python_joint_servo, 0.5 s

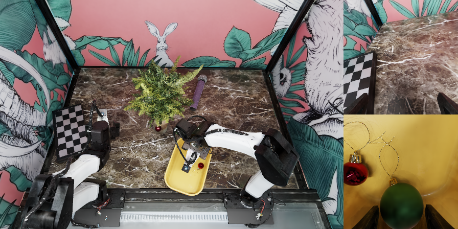R joints 53 93 57 -50 12 -102, 202 -96 51, 20 -6 -98, 45 89 4, 64. L joints -8 62 13 23 -23 4, 310 325 98, 86 27 -43, 18 -96 -23, 94. Camera -162 28 924, 53 -2 -85, 0 -100 2
right.servo_j([0.918, 1.618, 1.000, -0.867, 0.205, -1.780])
right.gripper.move(0.064)
left.servo_j([-0.134, 1.079, 0.219, 0.394, -0.409, 0.065])
left.gripper.move(0.094)

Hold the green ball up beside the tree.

right.servo_j([0.910, 1.634, 0.954, -0.795, 0.203, -1.790])
right.gripper.move(0.065)
